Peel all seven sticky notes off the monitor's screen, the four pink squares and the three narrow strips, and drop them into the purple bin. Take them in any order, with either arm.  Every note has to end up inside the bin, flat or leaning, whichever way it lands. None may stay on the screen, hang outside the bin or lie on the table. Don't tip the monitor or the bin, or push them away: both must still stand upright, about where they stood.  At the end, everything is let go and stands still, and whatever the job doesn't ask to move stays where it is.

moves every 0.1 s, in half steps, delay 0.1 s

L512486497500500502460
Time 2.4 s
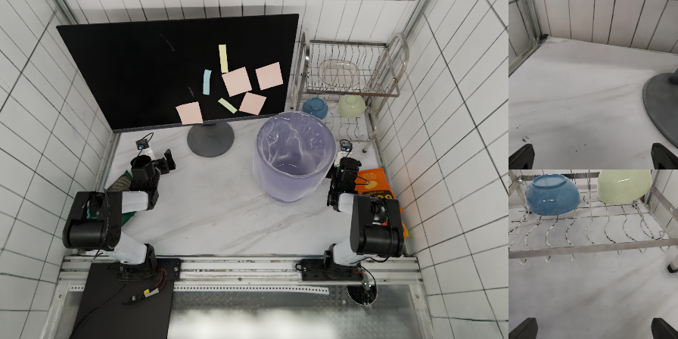C561 R580721389513543589599502484092 L409719392486537592598492518093

L526472494502502504460
L549440489503502508476
L567410488507502512500
L581382487509500517500
L585370489507496520500
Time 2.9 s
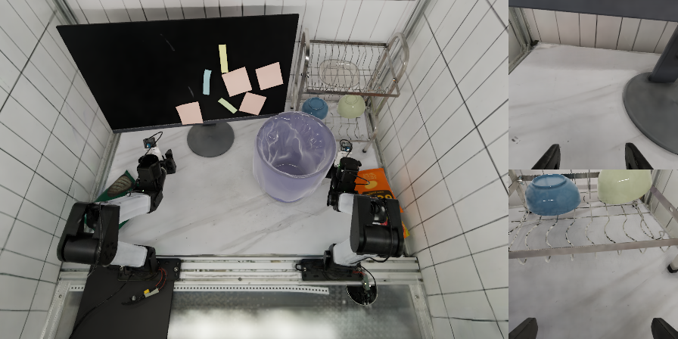C561 R580721389513543589599502484092 L419711390489535593599496513051

L585368487503494522500
L579376485496490524500
L575382483492488528500
L573384481490488529500
L571386482490488529500
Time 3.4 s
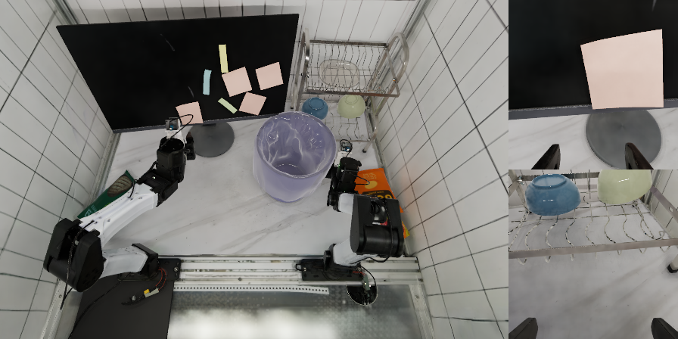C561 R580721389513543589599502484092 L445679390491527596600506508051

L571394486488488531500
L565408494486486533500
L560414498484486531500
L550424507486486529500
L541430511488486529500
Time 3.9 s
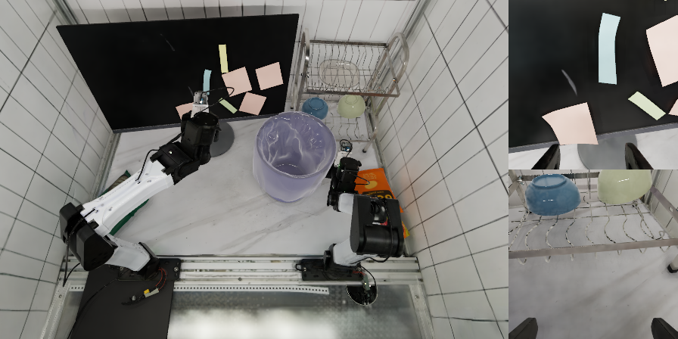C561 R580721389513543589599502484092 L463657391487528595598518508051

L529448518488486527500
L522458525490488525500
L506482536491490521500
L495496548493492518500
L485506541493494516500
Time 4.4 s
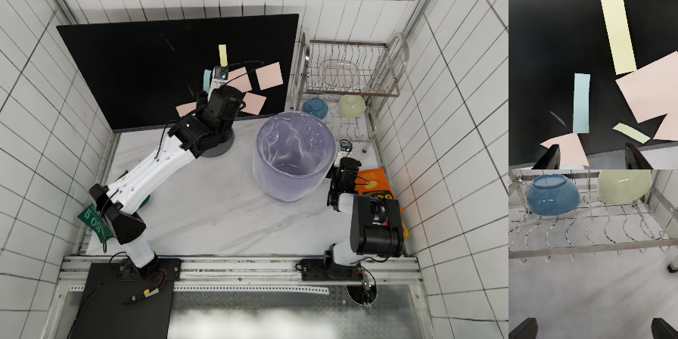C561 R580721389513543589599502484092 L472646398480530593595529510051

L482508537495496512500
L487502519498498506500
L495496510
L500494504
L500494504
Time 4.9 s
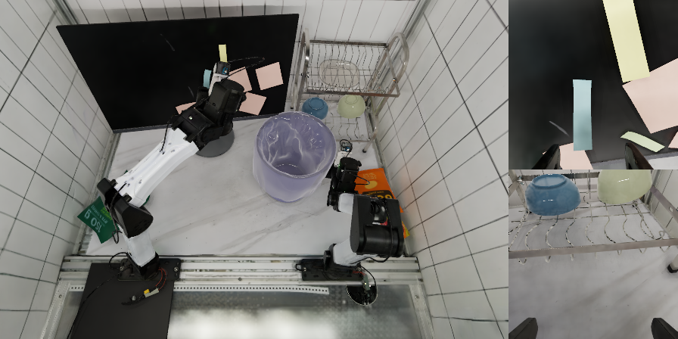C561 R580721389513543589599502484092 L470648402477532592593534512051

L500494504
L500494504
L500494504
L500496504
hold
hold
